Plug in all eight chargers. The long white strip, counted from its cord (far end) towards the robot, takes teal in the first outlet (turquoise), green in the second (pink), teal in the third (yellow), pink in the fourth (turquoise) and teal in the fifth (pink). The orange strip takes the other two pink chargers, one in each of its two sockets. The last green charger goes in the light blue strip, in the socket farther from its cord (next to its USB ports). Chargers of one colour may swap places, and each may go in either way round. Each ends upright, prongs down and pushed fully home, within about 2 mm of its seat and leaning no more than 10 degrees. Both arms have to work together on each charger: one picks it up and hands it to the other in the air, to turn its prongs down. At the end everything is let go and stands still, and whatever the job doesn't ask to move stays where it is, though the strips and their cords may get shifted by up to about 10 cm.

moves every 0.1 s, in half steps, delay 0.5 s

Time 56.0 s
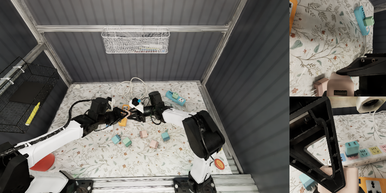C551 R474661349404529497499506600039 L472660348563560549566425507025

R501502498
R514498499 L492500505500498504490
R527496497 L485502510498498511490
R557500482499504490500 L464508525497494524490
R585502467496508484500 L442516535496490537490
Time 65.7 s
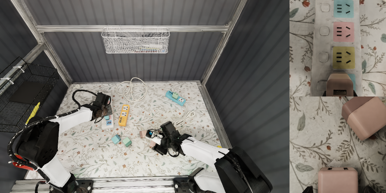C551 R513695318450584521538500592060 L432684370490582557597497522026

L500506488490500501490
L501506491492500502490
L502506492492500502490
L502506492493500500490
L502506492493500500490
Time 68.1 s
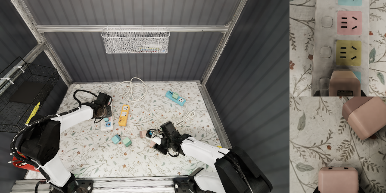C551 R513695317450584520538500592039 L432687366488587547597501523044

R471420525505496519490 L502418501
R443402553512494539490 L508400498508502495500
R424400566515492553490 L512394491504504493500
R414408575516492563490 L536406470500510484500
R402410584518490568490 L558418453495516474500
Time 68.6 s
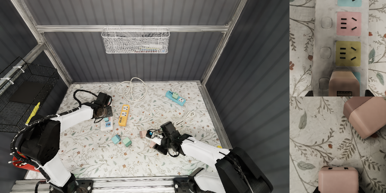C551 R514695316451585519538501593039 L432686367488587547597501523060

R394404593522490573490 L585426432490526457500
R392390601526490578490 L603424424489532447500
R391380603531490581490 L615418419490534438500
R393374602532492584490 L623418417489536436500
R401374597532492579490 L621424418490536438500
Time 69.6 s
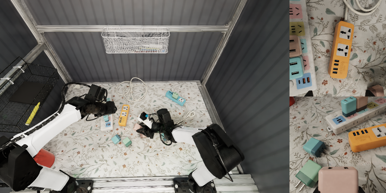C551 R486677337410540517525516595039 L452658354527585545595468504061

R491446515516500516490 L516482489500506488500
R494460515512502512490 L512484491501506491500
R495466516511502509490 L510484492502504492500
R495468516511502509490 L509484493502504492500
R496474514510502506490 L508486495504504493500
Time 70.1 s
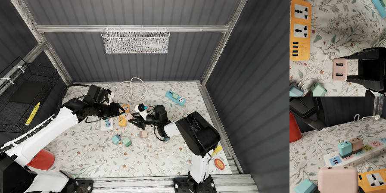C551 R476666347402511517518514597039 L465651345551578536585447495061

R499484509507502504490 L506492497
R500496504 L504498498
R501502503
R501504503
R501504503
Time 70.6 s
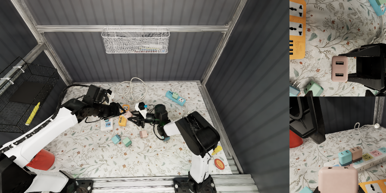C551 R475662348402506516517511598039 L466649344554577535583445494061

R501502503
hold
L505510508
L512520512
L516528516
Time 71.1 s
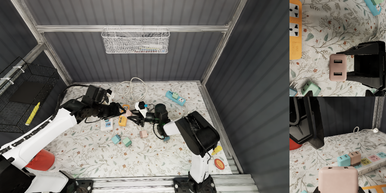C551 R475660348401504516517509598039 L467648343556575535582443492061

L519536518
L520540521
L519542523495498504500
L516540524497496505500
L516540524498496503500
L515536523
L511536521
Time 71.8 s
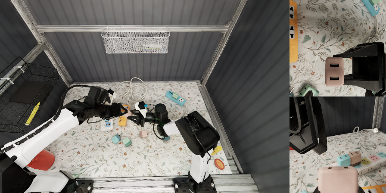C551 R475660348401504517517509598039 L469650344557574535581442491061

L506530517500496504500
L501524514499496506500
L500520512499496506500
L497520512497496505500
L498520511497496505500
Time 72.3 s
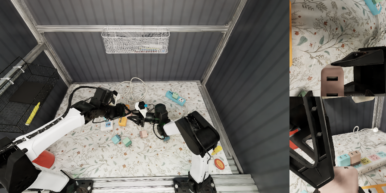C551 R475660348402504517517509598039 L473655346557574534581442491061

L498520511497496505500
L497514510
L498506508
L500498504
L500494504
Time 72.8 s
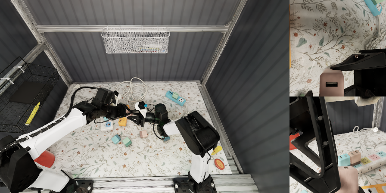C551 R475660348402505517517509598039 L474656347557574535581442491061

L501494503
L501494503
L501494503
L501494503
hold
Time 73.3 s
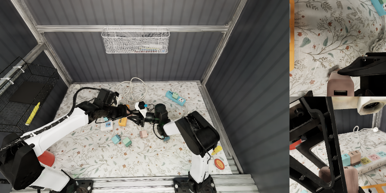C551 R475660348402505517517509598039 L473659348555576534582444493061

hold
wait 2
L500502500500500500460
L500502500500500500460
L501502498500500500466
L501500498501502498484
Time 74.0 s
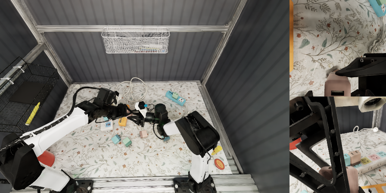C551 R475660348402505517517509598039 L474658348555576535582443493061

L501500498501502498485
L501500498501502498485
R500500500500500500521 L504500498
R500500500500500500521
R500500500500500500516
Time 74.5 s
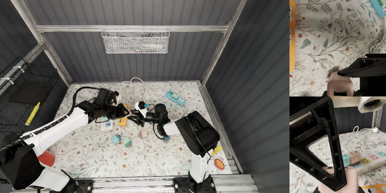C551 R475660348402504517517509598039 L473658349554576535583444493025

hold
L499502497
L498504496
R515502497 L494508506500500507490
R529502494 L489512514501498514490
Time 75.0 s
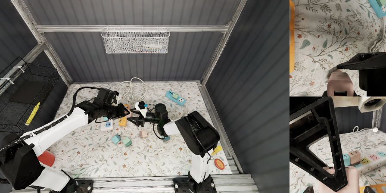C551 R475660348402504517517509598059 L474658349555576535582444493025

R556506484495508492500 L479524539508498530490
R579510472491514488500 L471530562511496544490
R591512461485522477500 L461534582517494559490
R591520461482530471500 L452536590520494568490
R587542459474538461509 L446540587521492571490
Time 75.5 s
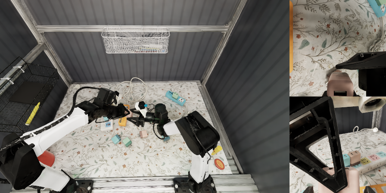C551 R475660349402504517517509598059 L474658349555576535582444492025

R586562460465542456509 L444544579520494572490
R591576461460546453505 L451544555514494562490
R595586461458548450500 L459540538512494551490
R600590457456550448500 L469528517509496536490
R602592453454550447500 L480516507507496523490
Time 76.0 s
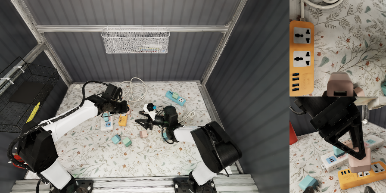C551 R489659344405514529530512595061 L471665361535584541594466490025

R604594450454550447500 L485506505507498516490
R606594446452552448500 L486506504505496512490
R604590443452552448500 L487504502503496511490
R605582441453552449500 L487504502502496508490
R600566448460550453500 L490504501502498508490
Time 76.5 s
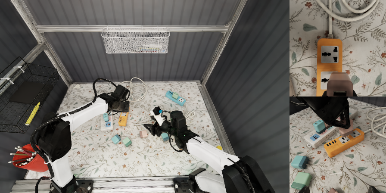C551 R504662338423540550559515580067 L465675369510588547599494490025

R596550455464548458500 L490504501502498508490
R577536464474540466500 L491504499500498507490
R561526471479530473500 L494504499
R538516478487520483500 L494504499
R524508486492512490500 L497506498
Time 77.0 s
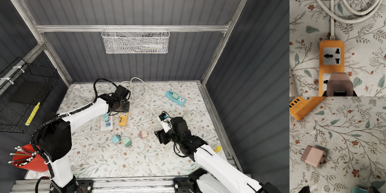C551 R521674330455570555583510555067 L465675370508587549599497490025

R512504491496508495500 L498506496
R508500495 L498506496
R504498498 L499504497
R504498498
hold
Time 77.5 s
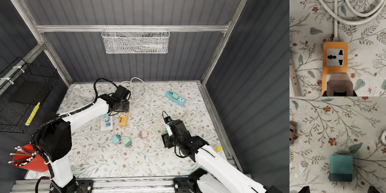C551 R532680325479583551593501538067 L464674370505586550600500491025

hold
hold
hold
hold
hold
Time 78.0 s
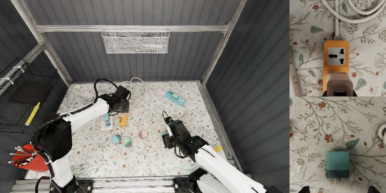C551 R533680324481584550594500535067 L464675370504587549600501491025

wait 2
L504498498
L507500492
L509504489
L509508489
L505510491
L499508497
hold
L499500502504496498490
L501498503504496498490
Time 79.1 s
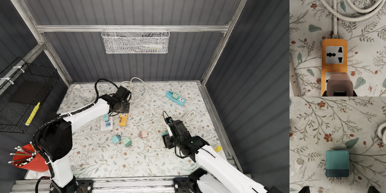C551 R533680324481584550594500535067 L465676369504587549599501490025

L501498503504496498490
hold
hold
L500496500
L500494500
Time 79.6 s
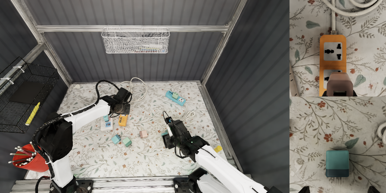C551 R533680324481584550594500535067 L465677368504588548599501489025

L500494500
L500494500
L500494500
R495518509 L500498500
R491538520 L498502499
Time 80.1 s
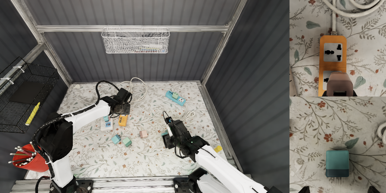C551 R533680324481584550594500535067 L465678368504587549600501491025

R489558526 L498504499
R492576525 L498506499
R494572518 L500504500
R494560515 L502504501
R495544513505500503500 L502504501
R497538510 L500506500
R500530504 L500508500
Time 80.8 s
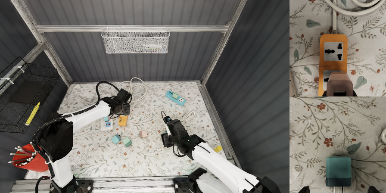C551 R532684327482585550594500535067 L465679368504587549600501491025

R503524499 L500508500
R505518496 L499518497
R507518492 L498528496
R509522489 L495536492
R509520489 L496538491496500502490
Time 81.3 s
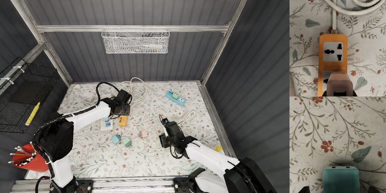C551 R530693329481584551594500535067 L465680368504587549600501491025

R507512492 L494544487494502503490
R503504499 L492554486491502504490
L491564483489502503490
L491574483488502505490
L491582481485502505490
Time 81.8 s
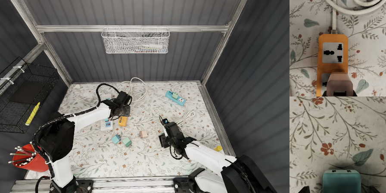C551 R530695329481584551594500535067 L465682368504586551600500491025

L489582479483502506490
L488588477482502508490
L490592473480502507490
L494580475480504507490
L494568478480504507490
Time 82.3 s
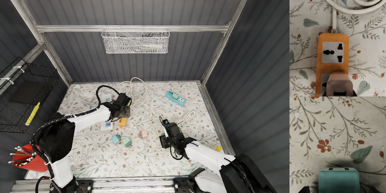C551 R531696329482584551594500535067 L465684368505584554600500491025

L494554483481502505490
L497544485482502503490
L498536487482502503490
L500530488484502504490
L501524491485502503490
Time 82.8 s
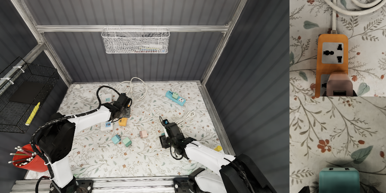C551 R531696329481584551594500535067 L465684368504583555600500492026

L501520491485502503490
L501514494487502502490
L503508495488502500490
L504504498490502501490
L503504499491502499490
L504504500494502499490
L504506500494502499490
